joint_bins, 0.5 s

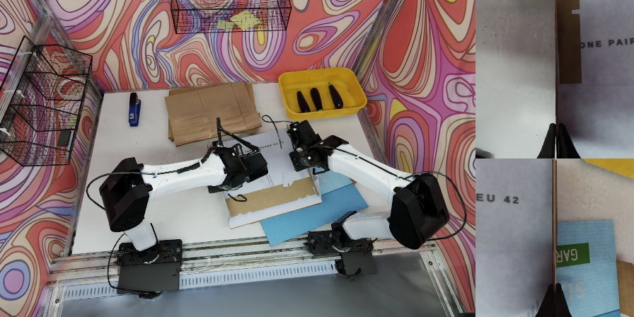R joints 30 72 46 -41 20 9, 268 -215 111, 48 -11 -87, 23 -94 25, 2. L joints -66 95 71 -67 -29 -77, 193 77 125, 43 22 -88, 22 -97 -14, 2. Camera -189 39 918, 50 -3 -87, -6 -100 0

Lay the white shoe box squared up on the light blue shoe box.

87 105 110 137 117 79 1 112 175 184 101 129 106 0
